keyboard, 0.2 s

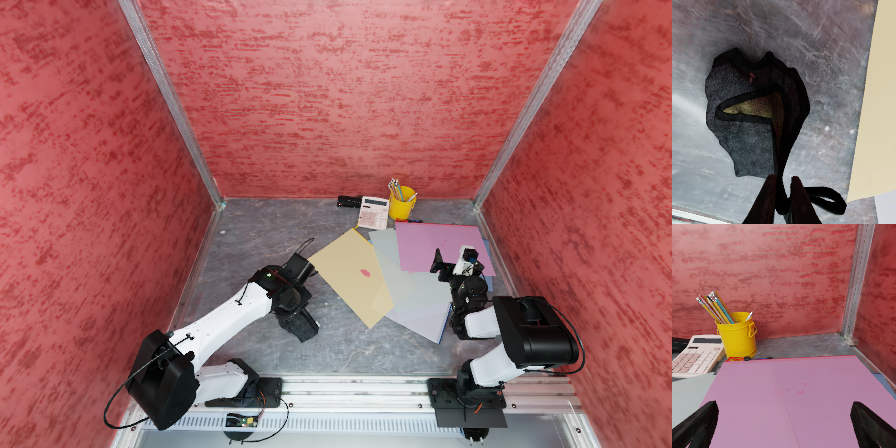R 385 749 493, 11 4 99, 99 3 -11, 91. L -105 791 337, 11 96 25, 75 -25 61, 9. Camera 897, 1 77 64, 100 -1 0

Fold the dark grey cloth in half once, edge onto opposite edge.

L> a15 f7 s12 i3 l4 x9
